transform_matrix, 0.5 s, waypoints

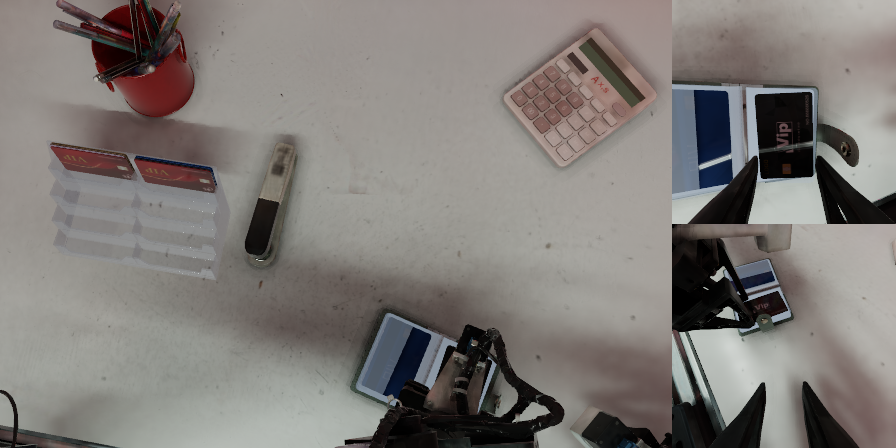R 148 -261 66, 37 56 -75, 84 -55 0, 37. L 157 -125 23, 31 -22 -93, -22 -96 16, 55. Camera 158 -5 817, 23 6 -97, 18 -98 -1
right matrix: 0.407 0.836 0.367 0.148 0.626 -0.548 0.555 -0.261 0.665 0.003 -0.747 0.066; gripper: 0.037
left matrix: 0.927 -0.218 0.306 0.157 -0.153 -0.963 -0.224 -0.125 0.343 0.161 -0.925 0.023; gripper: 0.055

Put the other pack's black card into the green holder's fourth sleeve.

right matrix: 0.415 0.837 0.356 0.149 0.625 -0.546 0.558 -0.261 0.661 -0.009 -0.750 0.066; gripper: 0.038
left matrix: 0.936 -0.218 0.278 0.154 -0.139 -0.951 -0.277 -0.125 0.325 0.221 -0.920 0.031; gripper: 0.045
